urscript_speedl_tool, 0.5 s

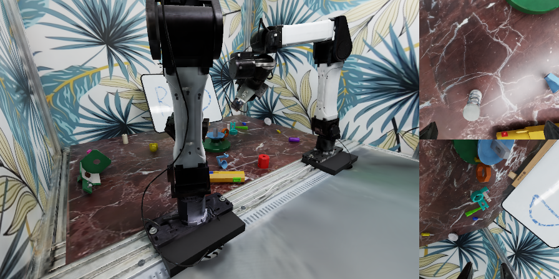R 132 114 728, -17 66 73, -81 -51 28, 24. L -69 232 603, 6 95 30, 100 -4 -7, 92. Camera 349, 0 36 93, 100 0 0

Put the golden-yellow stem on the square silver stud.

speedl(in_tool([-0.001, 0.001, 0.000, 0.00, 0.00, 0.00]), a=5) # right
rq_move(190) # right
speedl(in_tool([-0.140, 0.013, 0.020, 0.03, -0.14, -1.27]), a=5) # left
rq_move(4) # left
